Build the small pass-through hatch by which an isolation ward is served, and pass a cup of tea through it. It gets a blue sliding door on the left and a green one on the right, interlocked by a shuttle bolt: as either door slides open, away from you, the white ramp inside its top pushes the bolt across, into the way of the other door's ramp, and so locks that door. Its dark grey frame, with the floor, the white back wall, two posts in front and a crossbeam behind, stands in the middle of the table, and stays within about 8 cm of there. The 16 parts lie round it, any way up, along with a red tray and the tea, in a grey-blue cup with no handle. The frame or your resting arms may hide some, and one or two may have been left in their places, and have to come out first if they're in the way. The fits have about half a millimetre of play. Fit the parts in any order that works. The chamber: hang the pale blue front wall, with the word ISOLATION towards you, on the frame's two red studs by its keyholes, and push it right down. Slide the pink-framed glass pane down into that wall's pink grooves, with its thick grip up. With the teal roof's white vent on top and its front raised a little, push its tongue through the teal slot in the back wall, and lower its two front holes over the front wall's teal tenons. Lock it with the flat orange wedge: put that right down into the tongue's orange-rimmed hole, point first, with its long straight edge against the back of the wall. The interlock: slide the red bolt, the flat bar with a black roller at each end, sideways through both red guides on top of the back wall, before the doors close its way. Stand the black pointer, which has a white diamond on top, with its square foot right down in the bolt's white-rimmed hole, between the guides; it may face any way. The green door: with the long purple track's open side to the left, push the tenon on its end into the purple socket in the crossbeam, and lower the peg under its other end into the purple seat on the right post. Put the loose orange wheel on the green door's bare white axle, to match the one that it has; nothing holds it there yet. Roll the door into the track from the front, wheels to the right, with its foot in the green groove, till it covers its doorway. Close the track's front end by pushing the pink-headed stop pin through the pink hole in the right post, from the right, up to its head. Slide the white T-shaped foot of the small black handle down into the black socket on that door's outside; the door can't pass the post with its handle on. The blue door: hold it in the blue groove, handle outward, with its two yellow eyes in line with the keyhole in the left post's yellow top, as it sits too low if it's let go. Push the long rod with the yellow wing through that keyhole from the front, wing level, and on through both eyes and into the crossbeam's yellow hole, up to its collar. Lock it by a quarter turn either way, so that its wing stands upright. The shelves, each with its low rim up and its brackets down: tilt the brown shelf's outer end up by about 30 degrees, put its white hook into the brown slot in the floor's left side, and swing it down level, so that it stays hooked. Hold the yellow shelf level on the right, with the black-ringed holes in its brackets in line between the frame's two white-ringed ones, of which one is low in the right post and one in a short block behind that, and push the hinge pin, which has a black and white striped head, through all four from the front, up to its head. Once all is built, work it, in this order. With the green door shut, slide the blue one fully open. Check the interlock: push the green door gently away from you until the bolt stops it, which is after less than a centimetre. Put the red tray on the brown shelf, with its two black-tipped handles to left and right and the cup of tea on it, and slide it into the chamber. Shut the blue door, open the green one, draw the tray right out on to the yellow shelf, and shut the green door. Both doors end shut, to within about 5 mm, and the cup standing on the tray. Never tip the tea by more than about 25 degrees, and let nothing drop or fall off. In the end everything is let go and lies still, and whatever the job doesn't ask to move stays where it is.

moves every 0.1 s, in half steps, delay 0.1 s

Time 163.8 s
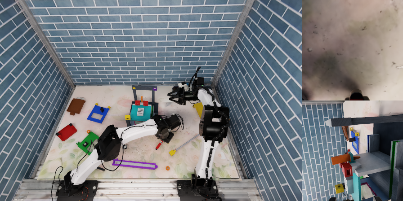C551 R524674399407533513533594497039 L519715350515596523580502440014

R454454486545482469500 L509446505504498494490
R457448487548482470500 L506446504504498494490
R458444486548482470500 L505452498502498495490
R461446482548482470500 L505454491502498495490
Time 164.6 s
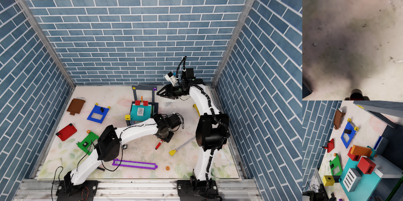C551 R508657389416553513552572546039 L518712348513597522581502441014

R471454476549480471500 L503450477501498493490
R472456473549480471500 L502452479499498494490
R474458472549480473500 L504452479499498492490
R475458474549480473500 L500454476499498492490
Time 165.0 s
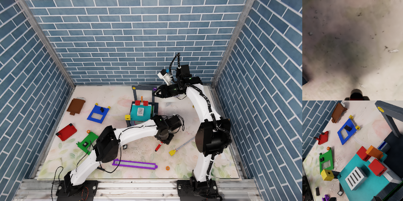C551 R503651384421559516554556563039 L518712345513597521581502441014

R479462472549482473500 L497454469497498493490
R483468477546482475500 L500452465498500490490
R489476485537486481500 L507452471498500490490
R495488494528490485500 L505452472498498490490
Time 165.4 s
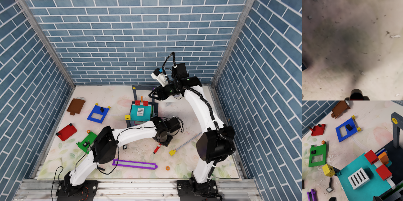C551 R499644378425563522551534579039 L515711341511597520581503442014

R496496500520494486500 L506454473497498488490
R495500498517494488500 L500456471498498490490
R495500498515494489500 L504454474498498490490
R497500497514494492500 L509454476497498488490
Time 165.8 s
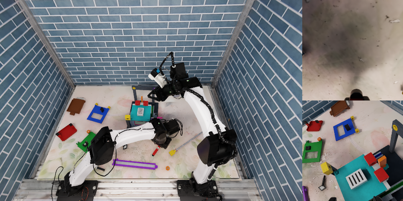C551 R498643376428564525550524583039 L513710338510598519582502443014

R497500497514494492500 L507456477497498488490
R494500496512496492500 L503458477498498490490
R495500498512496492500 L506458480498498490490
R496502502508498494500 L510458484497500488490
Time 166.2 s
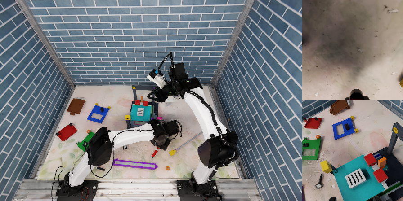C551 R497642375429565526548519585039 L512709336510598518582502443014

R499504507506498495500 L512460488500500489490
R498506510 L511462491500500489490
R497506508 L512462492500500489490
R497506508 L512460492500500489490
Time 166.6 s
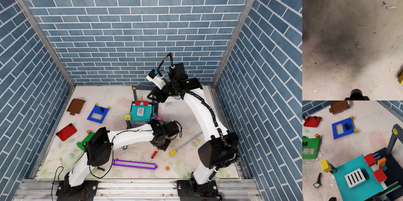C551 R497642374429566527548516586039 L512709335511598517583501444014

R497506508 L513460494500500489490
R497504508 L513464494500500491490
R499504507 L509474496499502494490
R498504505 L507488497
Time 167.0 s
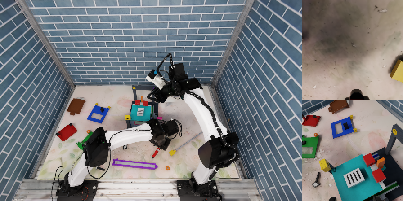C551 R497642374430566527548515586039 L513705334515597517582498443014

R498504505 L504496498
R498504505
R498502505
R498500505
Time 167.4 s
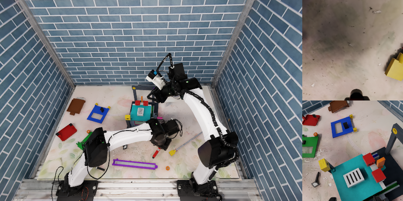C551 R497643375430566527548516586039 L514704334515597517582497443014

R499496503
R500496500
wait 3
R496492491510496498500 L481496478496496500490
R492488482518492492500 L462490456491492500490
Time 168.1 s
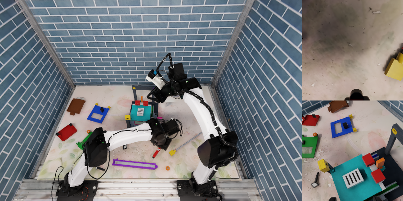C551 R497642375430566527548515587039 L513704334515597517582497443014

R488484474526488488500 L447486436489488500490
R492482468529488487500 L439476433488484497490
R498480466531488486500 L438474440486478493490
R500484467530488484500 L431480445483474492490
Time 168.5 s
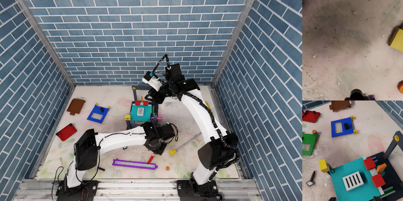C551 R493640371432566531541500591039 L502700322514598511586494449014

R503490477523492487500 L453490464487478495490
R504496479523492487500 L449492470486474493490
R501498478525492487500 L442494474483468492490
R501498478523492487500 L433498473484468494490
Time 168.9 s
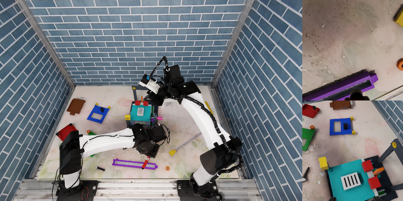C551 R492640369434567534537489592039 L495697318516598507590488458014

R502492479522492490500 L436486481482462490490
R503492483520494491500 L439482492483456488490
R504496485518494492500 L437484502481450487490
R502498484516494493500 L439484506481448487490
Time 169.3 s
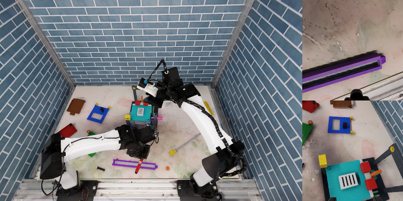C551 R491639366435566538531478592039 L485693315521598504595481476014

R502498486515496493500 L451482513482446484490
R502498486515496493500 L458484519483446486490
R503498488513496494500 L467482528484446485490
R503498488513496494500 L469482534484446485490
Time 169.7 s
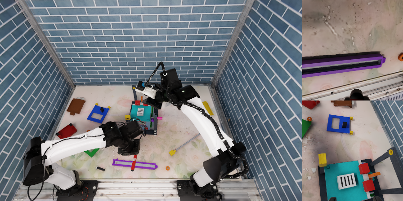C551 R490639365436566540528472592039 L477687318529596505596471502014

R503500488511498495500 L473480543484446485490
R503500488511498495500 L475476546487448486490
R503500488509498496500 L478472554487448486490
R505498491509498496500 L483464560491448484490
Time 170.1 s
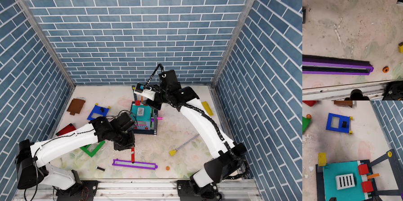C551 R489639364437566541525467591039 L473683325534594508590465528014

R505498491509498496500 L486456570493446485490
R504500489507498497500 L485452575495448485490
R504500489505500498500 L488466556495460489490
R504500489505500498500 L486474557494462492490
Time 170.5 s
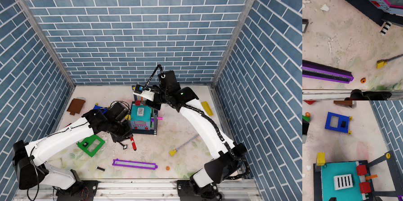C551 R489639364438566542523464590039 L471674336539591517577458549014

R504500489508500499500 L484478562493462494490
R507500490506500499500 L488482560494464496490
R505498491506500499500 L486484570494464496490
R503496492506500499500 L484488571494462496490
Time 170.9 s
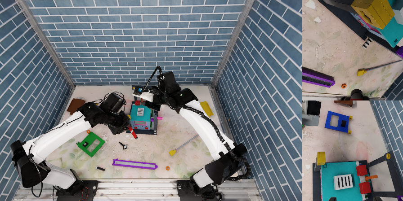C551 R488640364438565543522462590039 L470668344540589523566455560014

R503498492505500498500 L482490572495464498490
R503500492505500498500 L480490577496462500490
R505502491505500498500 L478490582496460500490
R503502492 L477494581496460500490
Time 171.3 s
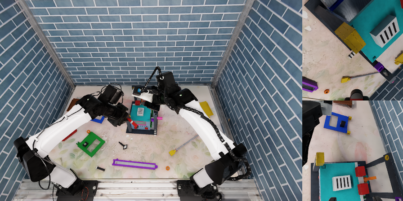C551 R487640364438565544521460589039 L468663354539587530553453571014

R503502492505498498500 L472498583496458502490
R503500492506498499500 L472502579496460502490
R503502492506498499500 L473504576496462502490
R504502494 L477512556495470502490
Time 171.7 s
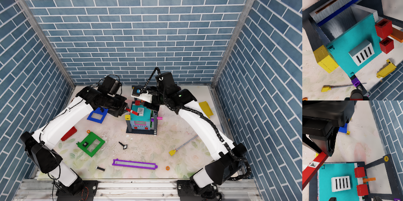C551 R487640364438565544519458589039 L466659366534586537538451578014

R501500493 L476514548495472502490
R501498493506500499500 L476516544495474502490
R501502493 L476514544496474502490
R504504494 L476516544496476502490
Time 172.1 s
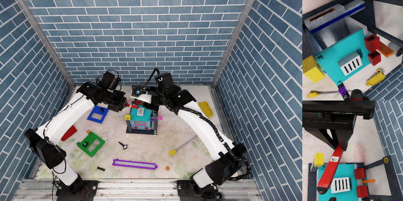C551 R486641364438565545518456588039 L463658371531586540528451583014

R504502494 L480518538496480502490
R504498494 L483518534495482502490
R500502496504500498500 L482518528495482502490
R497506497 L480516524496482500490
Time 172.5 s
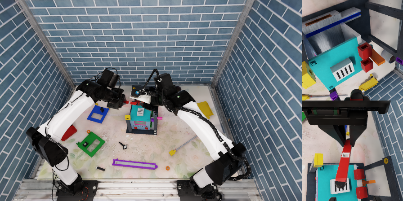C551 R485641364438564545518456588039 L462657374529586542523451584014

R493508499505500498500 L477516521496482500490
R496510500 L479516521496484500490
R498512501 L484518518496488502490
R503512501 L488516517496490502490
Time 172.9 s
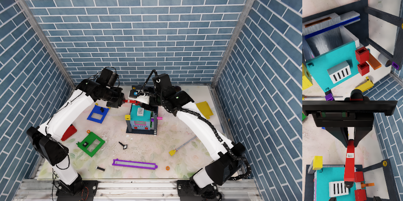C551 R484641364438563546517453587039 L461657375528586542519452586014

R504512500 L490516516497492503490
R504512500 L490516516497494503490
R504512498 L490518516497494503490
R504510498 L491518515497494503490
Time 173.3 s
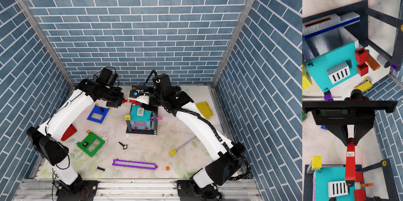C551 R484642364439564546517453587039 L460657375527586542517452586014

R504502498 L495514509
R504498498 L498508505
R502494499
R502494499
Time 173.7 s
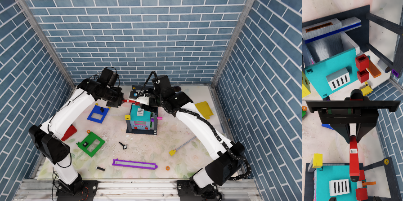C551 R484643364439564546517454587039 L459659376525587542516454587014

R501494497
R502494499
R501494497
R502496499
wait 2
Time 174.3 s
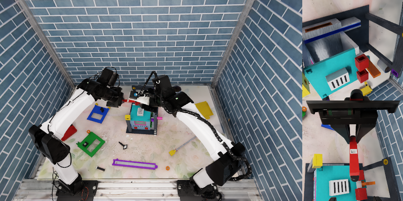C551 R484642364439564547517453587039 L459659377525587542516453587014

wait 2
R489508505
R482514513
R469526523
R462538528498500496500
R459548532
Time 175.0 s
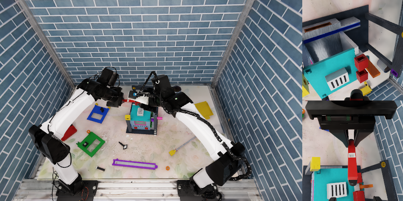C551 R481643365438563547516452586039 L459659377525587542516453587014

R470542527496502495500
R476530524
R478522523
R477526521
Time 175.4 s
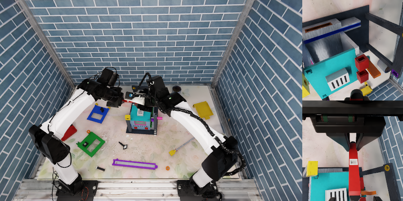C551 R479646367439563548516451586039 L459659377525587542516454587014

R477530521
R480526518
R480524518
R478524519
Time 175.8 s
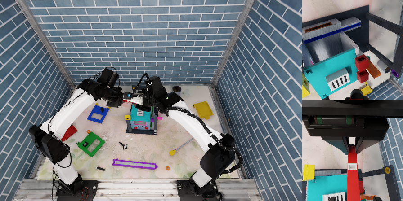C551 R477648369439563548516451586039 L459659377525587542516454587014

R478526519
R482522515
R486516513
R490512511
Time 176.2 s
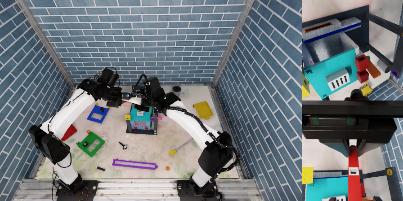C551 R475650370439564547516451586039 L459659377525587542516454587014

R490512511
R489514509
R491514509
R491512509
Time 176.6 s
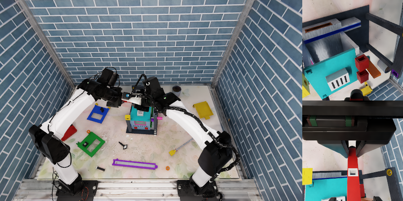C551 R475651370440564547516452586039 L459659377525587542516454587014

R494504507
R497496503
R498490501
R500494500
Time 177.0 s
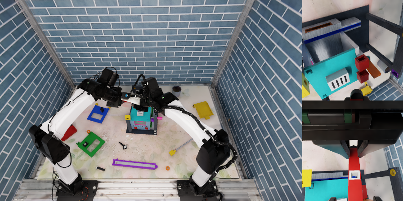C551 R474652371440565547517453587039 L459659377525587542516454587014

hold
hold
hold
R502498499500500500461
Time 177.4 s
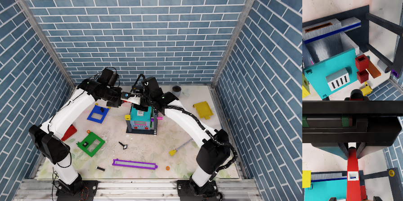C551 R474651371440565547517453587039 L459659377525587542516454587014

R500498500500498500461
R500498500500498500483
R500498500500500500487
R500498500500500500487
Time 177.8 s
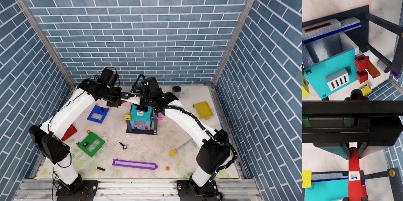C551 R474652371440565547517453587013 L459659377526587542516453587014

R500498500500500500487
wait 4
L499500498500500500514
L499500498500500500514
L499500498500500500512
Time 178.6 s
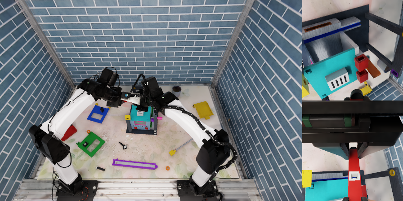C551 R474651371440565547517453587013 L459659377526587542516454587026

hold
R500504500
R502506499
R502506499 L497484493
R500504500 L492470486
R499504498 L484446474
R499504498 L479424468
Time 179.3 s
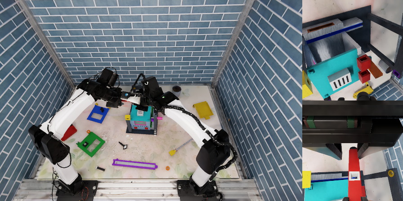C551 R474651371439564547517453587014 L458656375525588541516454587026

R500504500 L470412463504510500500
R502504499 L464412459504518500500
R502504499 L461430467506532504500
R502504499 L464444474507542506500
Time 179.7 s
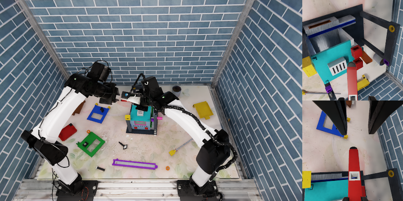C551 R474651371439564547517453587014 L453644372528585544520450584026

R512514503497496497490 L475464487510550507473
R522526505494492496490 L485474496511556506473
R541530494486480498490 L497492508511558506490
R560534482478470499490 L504502518511560506500
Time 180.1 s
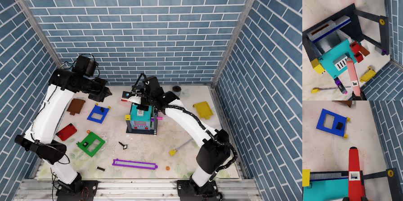C551 R476652372439565545515453587014 L447637371535583544539445574000

R574530475471464504490 L511514528511558506500
R577526467467462510490 L514522531511556504500
R561518466471464513490 L514520527510548502500
R556514474472470517490 L516516526511544500500
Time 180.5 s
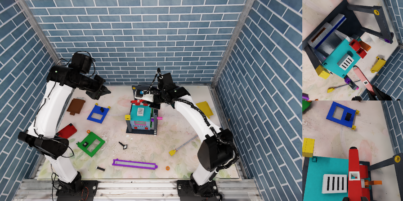C551 R491656374433568531507465593014 L446639375542582539557443559000

R554510484475474522490 L517514528513542499500
R561510494474478525490 L516516530513540499500
R565516503475482527490 L516520535513540499500
R560520506476486529490 L515524537514542498500
